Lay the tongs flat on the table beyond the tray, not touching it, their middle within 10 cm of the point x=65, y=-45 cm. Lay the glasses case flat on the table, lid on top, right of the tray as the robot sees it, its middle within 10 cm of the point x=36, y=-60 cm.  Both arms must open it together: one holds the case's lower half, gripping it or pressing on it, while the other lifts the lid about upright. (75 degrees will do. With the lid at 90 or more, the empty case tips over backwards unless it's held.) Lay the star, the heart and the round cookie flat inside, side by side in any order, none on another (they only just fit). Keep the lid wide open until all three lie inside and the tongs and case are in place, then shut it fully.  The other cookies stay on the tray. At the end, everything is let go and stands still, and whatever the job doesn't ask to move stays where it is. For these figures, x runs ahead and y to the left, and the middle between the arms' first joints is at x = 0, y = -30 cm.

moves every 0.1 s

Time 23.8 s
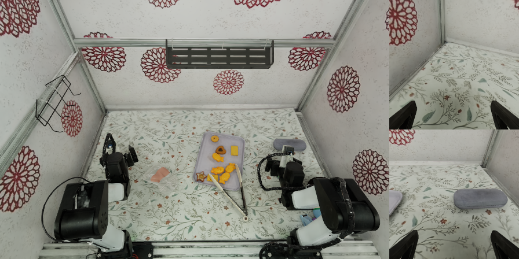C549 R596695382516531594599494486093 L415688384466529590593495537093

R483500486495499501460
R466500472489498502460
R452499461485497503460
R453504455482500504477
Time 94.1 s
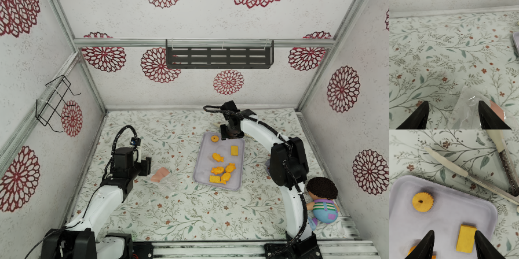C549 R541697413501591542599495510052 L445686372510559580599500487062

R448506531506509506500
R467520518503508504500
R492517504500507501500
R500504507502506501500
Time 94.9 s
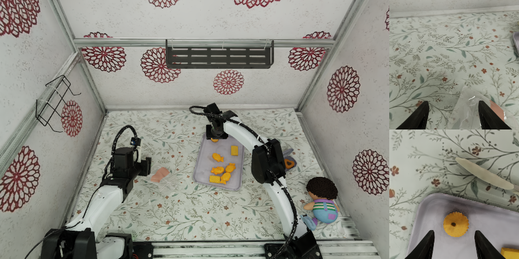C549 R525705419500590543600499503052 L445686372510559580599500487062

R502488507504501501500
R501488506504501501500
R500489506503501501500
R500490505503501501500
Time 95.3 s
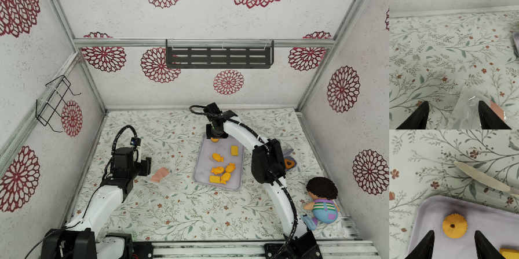C549 R525704420500589545600499502052 L445686372510559580599500487062

R501492504
R502498500
R502499499
R501499498
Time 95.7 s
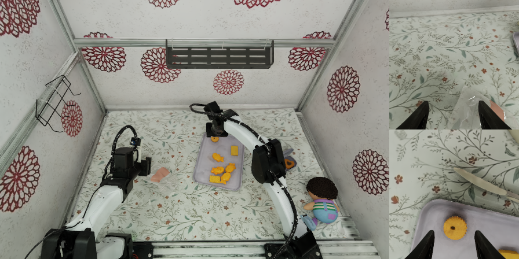C549 R525703421500589546600499501052 L445686372510559580599500487062

R501499498
R500499498
R501499498
R500499498
hold
R500497499
R500497499
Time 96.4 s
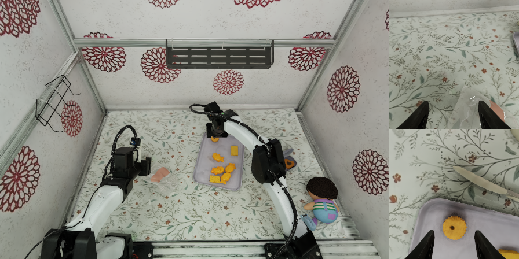C549 R526703421500589546600499501052 L445686372510559580599500487062

R500497499
R499497500
hold
hold
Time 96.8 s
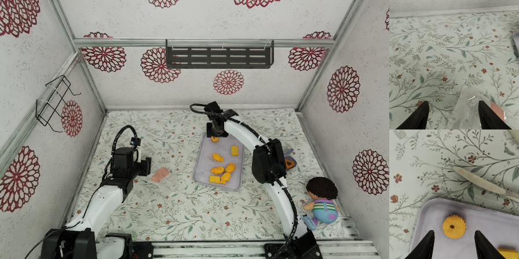C549 R526702421500589546600499501052 L445686372510559580599500487062

hold
R499511501501499501500
R498522501
R498528501
R497526503
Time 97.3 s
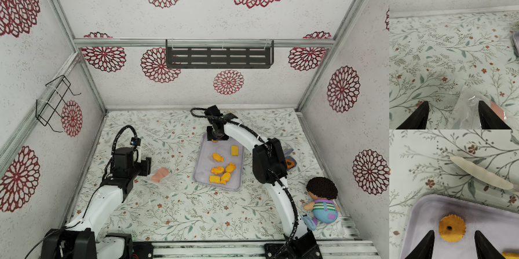C549 R527708419501589545600498501052 L445686372510559580599500487062

R496520504
R496516504502499501500
R496509504
R496505505
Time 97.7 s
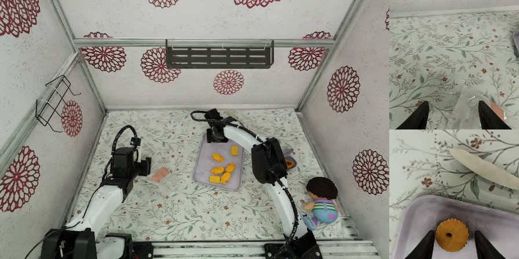C549 R526712420500589546600499501052 L445686372510559580599500487062

R497506503
R497506501
R498507501
R498507501
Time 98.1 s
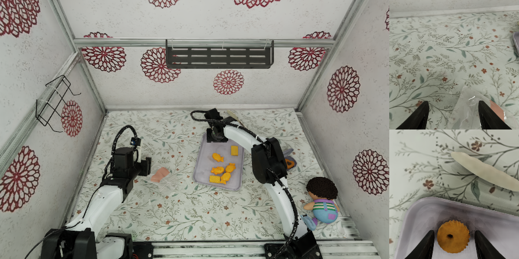C549 R526712420500588547600500501052 L445686372510559580599500487062

R498507500
R499507499
R500508499
R500507499
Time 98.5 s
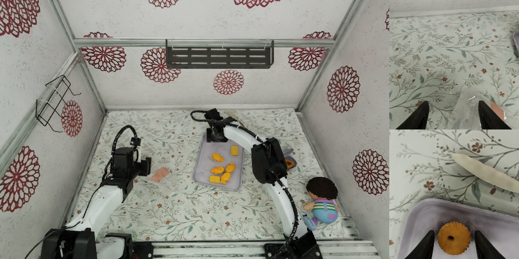C549 R526712421499588547600500501052 L445686372510559580599500487062

R500506499
R500506499
R500506499
R500506499
R500505499
R501505499
R500505499
R500504499
R500502499
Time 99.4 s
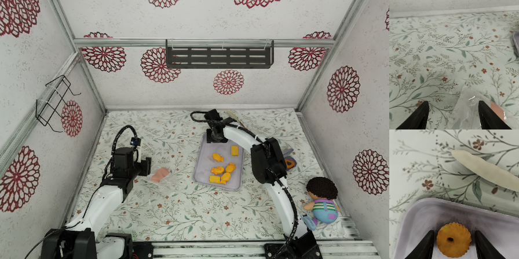C549 R526713421500588547600500501052 L445686372510559580599500487062

hold
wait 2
R500499500500500500495
R500499500500500500495
R500499500500500500492
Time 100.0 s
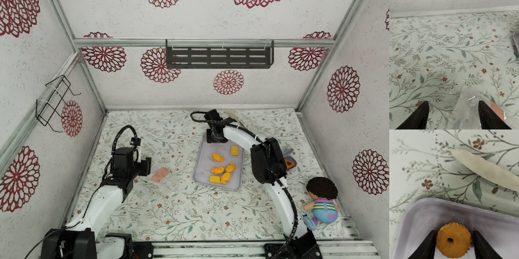C549 R526713420500588547600499501046 L445686372510559580599500487062

R500499500500500500492
R500499500500500500492
R500499500500500500492
R500499500500500500492
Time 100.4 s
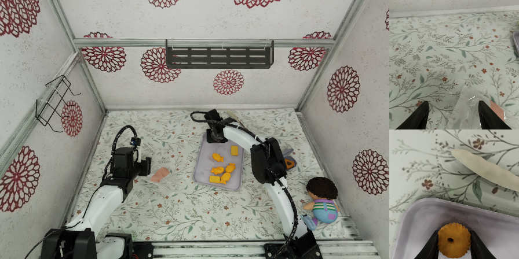C549 R526713420500588547600499501038 L445686372510559580599500487062

R500499500500500500492
R500499500500500500495
R500500500500500500495
R500499500500500500506
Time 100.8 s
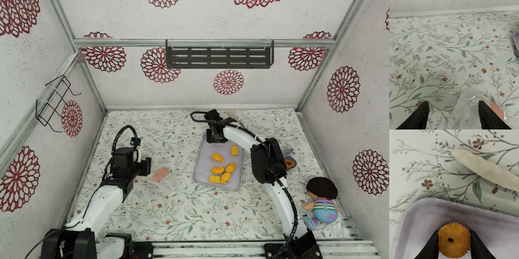C549 R526713420500588547600499501038 L445686372510559580599500487062

hold
hold
hold
R499484500499498499500
R499469501499496498500
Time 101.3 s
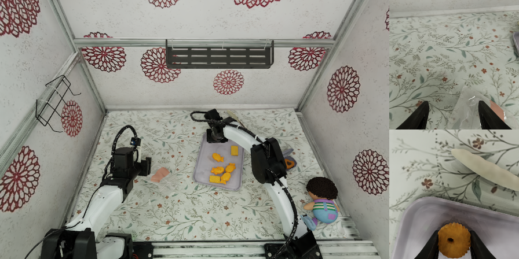C549 R526713420500589546600499502038 L445686372510559580599500487062

R505444498501492500500
R513429492502489501500
R541446471499489500500
R564455458500491501500
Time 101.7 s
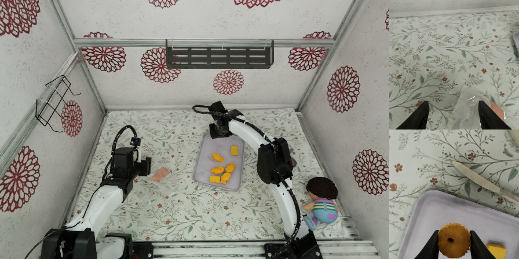C549 R532700415497590543599497512038 L445686372510559580599500487062

R577468451502491502500
R574473460506490505500
R566476466509488505500
R562476467509485505500
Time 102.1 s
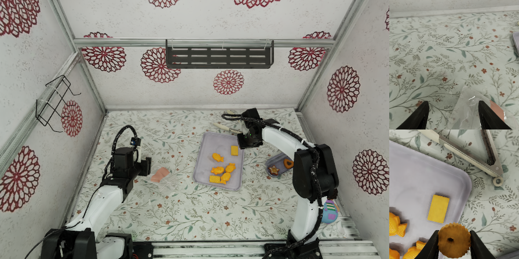C549 R561696397495592539599498516038 L445686372510559580599500487062

R562475466509484504500
R563475464509483504500
R561478459508479503500
R558482454506474503500
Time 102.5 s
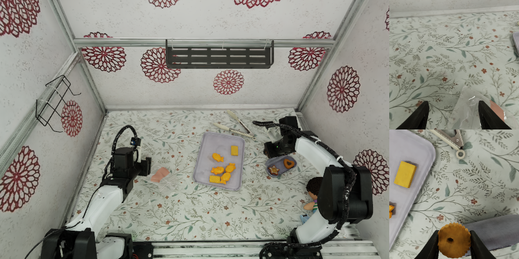C549 R583692386490591541597500524038 L445686372510559580599500487062

R559487456506476501500
R561492457506479501500
R542511463504483502500
R523526470502484503500
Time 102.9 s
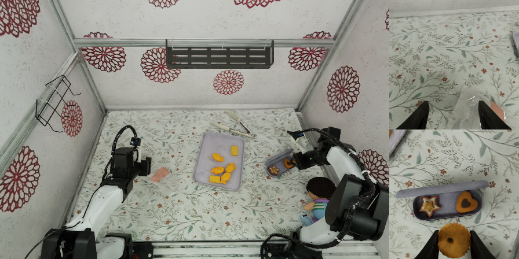C549 R609692372484589542593500536038 L445686372510559580599500487062

R500522482502486503500
R493509494503490503500
R493498503505494502500
R495497503504496502500
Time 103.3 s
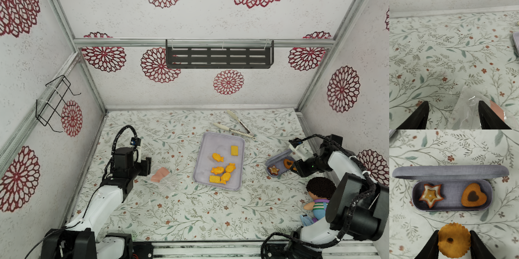C549 R609697368480590540590500545038 L445686372510559580599500487062

R495497502503498503500
R495498501503498503500
R496498501502499503500
R498499500
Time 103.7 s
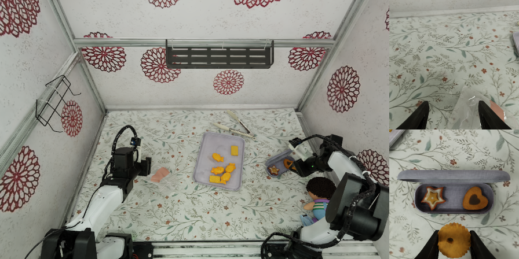C549 R608696369477588541589501546038 L445686372510559580599500487062

hold
hold
hold
hold
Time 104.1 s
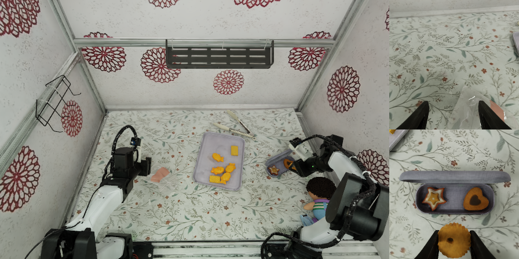C549 R608696369476588541589502546038 L445686372510559580599500487062

R497506509501501499500
R494513519
R490520526
R487525529
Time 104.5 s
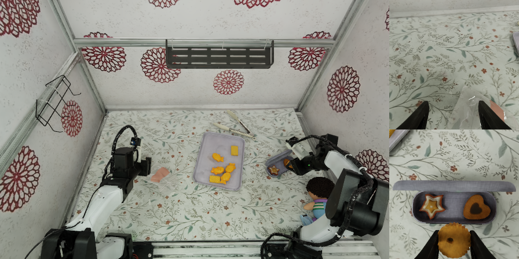C549 R605700373475587542588502547038 L445686372510559580599500487062

R489525526
R492522523501503498500
R496520518501503497500
R498520513500503497500
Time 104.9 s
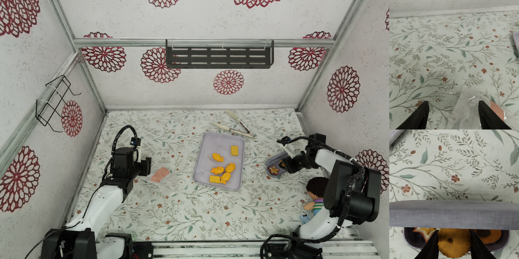C549 R602706379475587543588502547038 L445686372510559580599500487062

R499519509499502498500
R500518506498502498500
R500513504
R500509502
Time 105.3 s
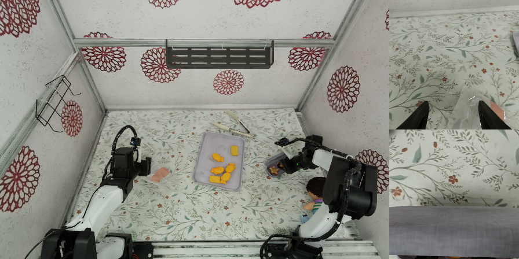C549 R602710380476587542589502546038 L445686372510559580599500487062

R499506502
R499506501
R499506501
R499506500
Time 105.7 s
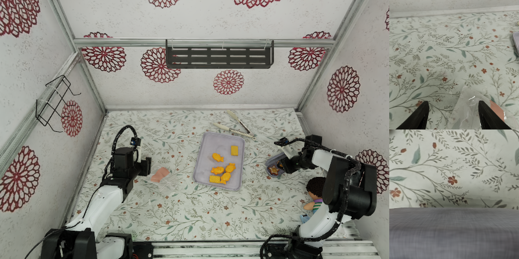C549 R602710381476587543589502546038 L445686372510559580599500487062

R500505500
R500504500
hold
hold
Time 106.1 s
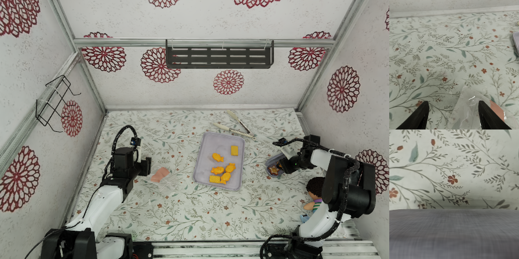C549 R602711381478588542589501546038 L445686372510559580599500487062

hold
R500500500501500500514
R500499500501500500506
hold
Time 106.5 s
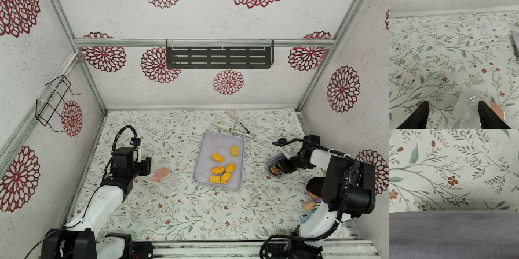C549 R601711381477588542589501546047 L445686372510559580599500487062

R501500498
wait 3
R502490497
R503480495
R507466486498500499495
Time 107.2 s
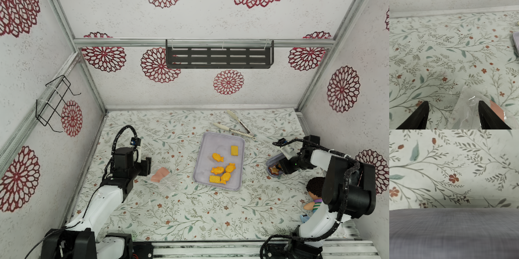C549 R601711379478589541589502545043 L445686372510559580599500487062

R511452479497499498495
R517443474497499498492
R519441470496499497492
R511461475495498498492
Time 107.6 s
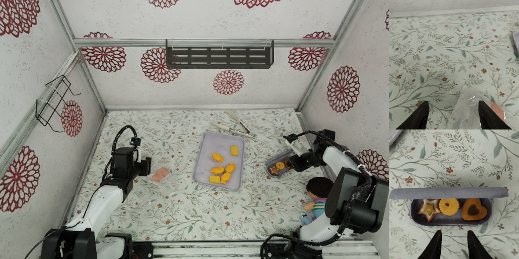C549 R607695374481590540590500544032 L445686372510559580599500487062

R503479482495497500492
R498492489496497501492
R498494494498498501492
R501492499501498500492
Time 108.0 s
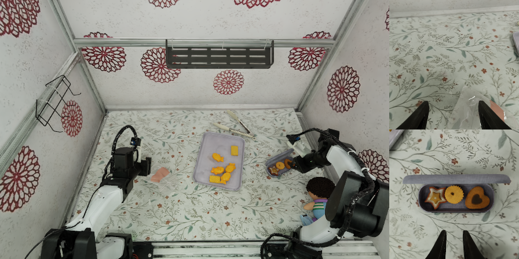C549 R607694369480592534589503545020 L445686372510559580599500487062

R502492502502499499492
R502492503503499499492
R502492504503500500494
R501494502502500500495
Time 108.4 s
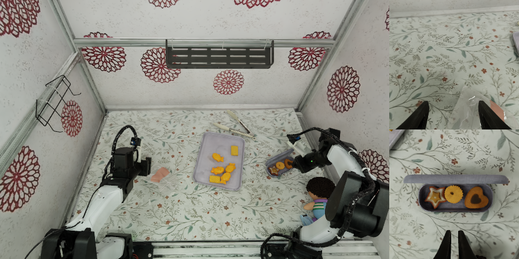C549 R607693369480592535589502546010 L445686372510559580599500487062

R500495502502500500495
R499497501501500500495
R499499500
R499500500
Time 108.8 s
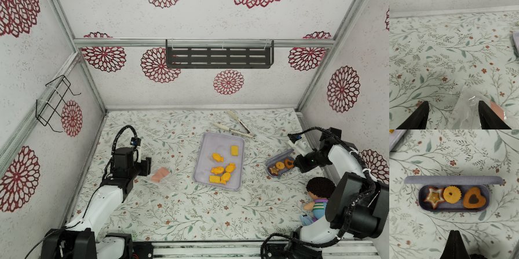C549 R607692370481591536589501546000 L445686372510559580599500487062

R499500500
hold
R489498520500500501506
R479495539
R472495557501501501500
R470501563
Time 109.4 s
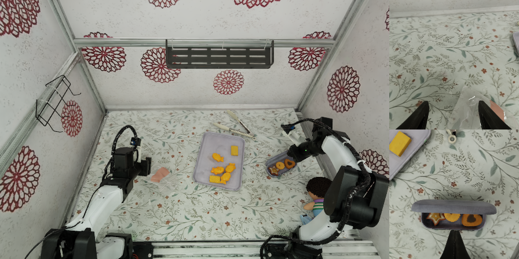C549 R601687382479590539587500549000 L445686372510559580599500487062

R478517550498504500500
R485529539497504499500
R498535510496504499500
R507534493497503499500
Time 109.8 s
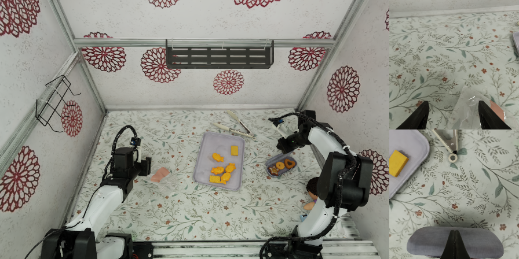C549 R595693392478590537588502548000 L445686372510559580599500487062

R514526480499503498500
R517519473
R520510474502501498500
R520508476503500498500
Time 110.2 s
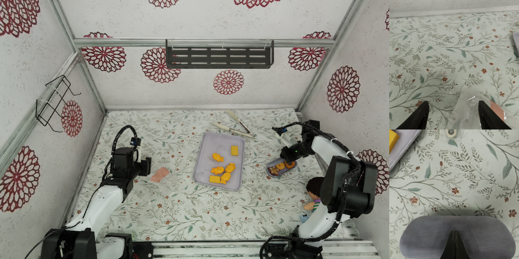C549 R600698383479591536589502545000 L445686372510559580599500487062

R516516478
R511523479
R506524486500499499500
R504521492
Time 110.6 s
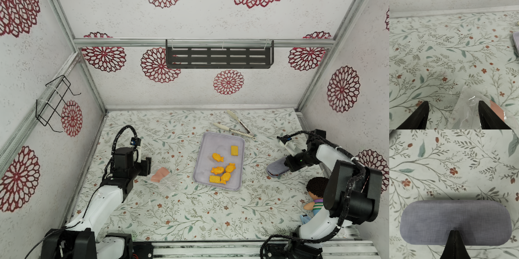C549 R603703377480591535589503545000 L445686372510559580599500487062

R502517497
R502517498
R501514497
R501511498
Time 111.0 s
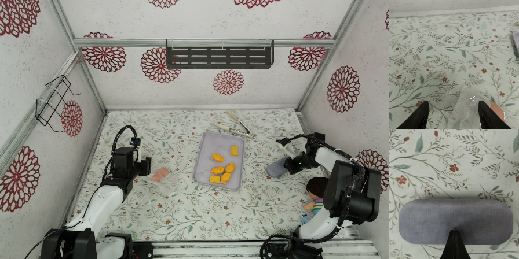C549 R603706376480591536589501545000 L445686372510559580599500487062

R501508499
R501508498
R501509497
R500509496
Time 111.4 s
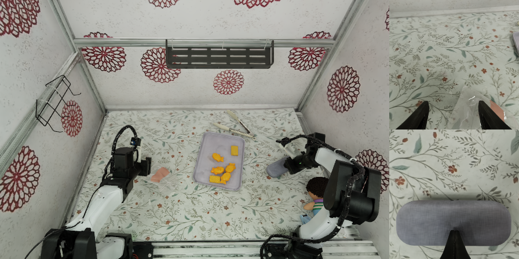C549 R604706376481591537589500546000 L445686372510559580599500487062

R500508497
R500506498
R500498496
R500489496
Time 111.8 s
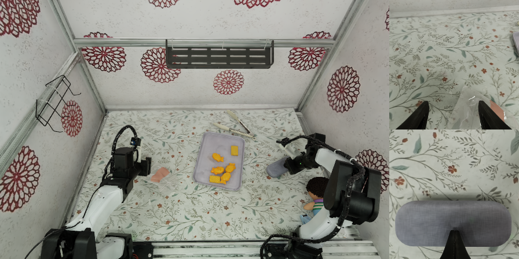C549 R604707376480590538589500546000 L445686372510559580599500487062

R502479492497500500540
R504470489498500500540
R510462482499500500522
R513457476
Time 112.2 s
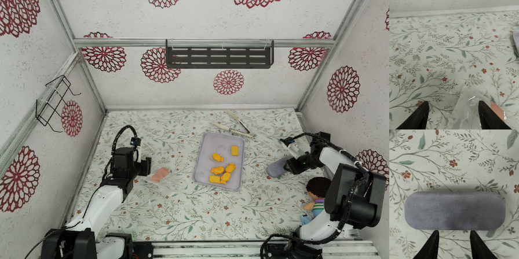C549 R606701372480591536589502545040 L445686372510559580599500487062

R509467481
R501478488
R496488496
R496491499
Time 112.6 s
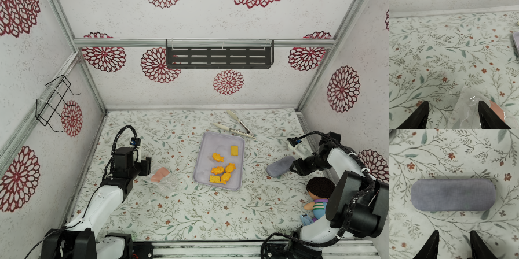C549 R609696368481592535590502544040 L445686372510559580599500487062

R497490501
R498490502
R499490503
R499493502
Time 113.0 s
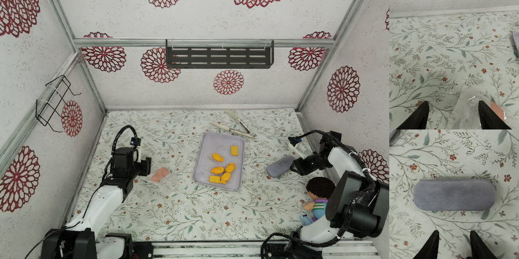C549 R608695368480591535589502545040 L445686372510559580599500487062

R499495501
R499497500
hold
hold
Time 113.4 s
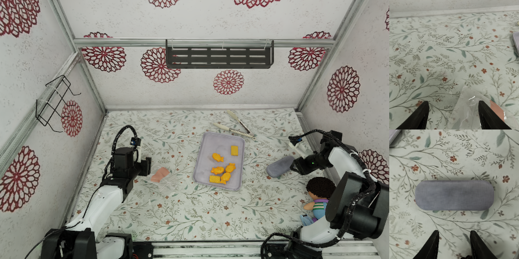C549 R608694368480591536589502545040 L445686372510559580599500487062

hold
hold
hold
hold
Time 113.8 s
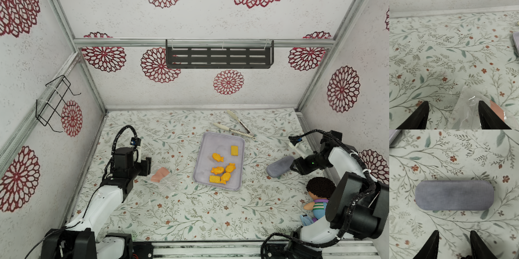C549 R608694368480591536589502545040 L445686372510559580599500487062

hold
hold
hold
hold
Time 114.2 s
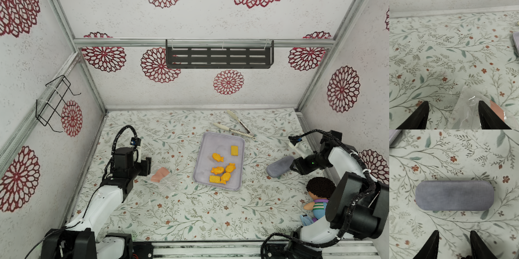C549 R608694368480591536589502545040 L445686372510559580599500487062

hold
hold
hold
hold
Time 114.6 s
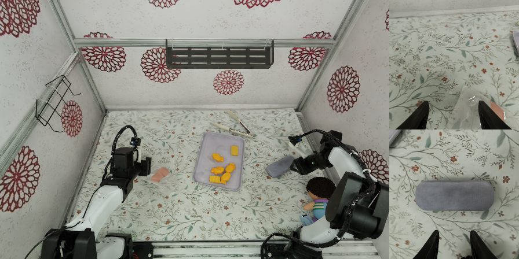C549 R608694368480591536589502545040 L445686372510559580599500487062

done
